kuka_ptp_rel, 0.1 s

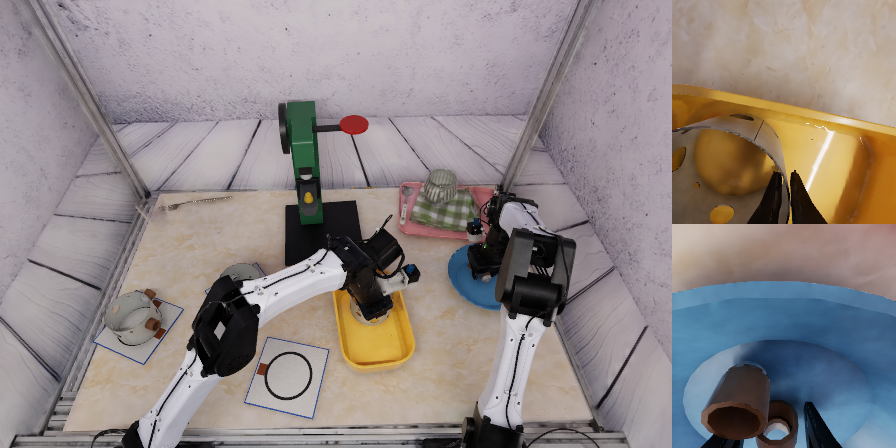R joints -15 132 103 -64 -1 -26, 419 -431 19, -1 -1 -100, 15 -99 0, 39. L joints -55 137 122 -58 11 15, 292 -145 72, 3 -35 -94, -94 -32 9, 5. Camera -133 -49 875, 65 0 -76, -2 -100 -2

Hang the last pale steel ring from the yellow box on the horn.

R: GRIP(40.0)
L: PTP_REL {A1 -0.14, A2 -1.64, A3 1.83, A4 -2.27, A5 -0.21, A6 -0.35}
L: GRIP(0.0)
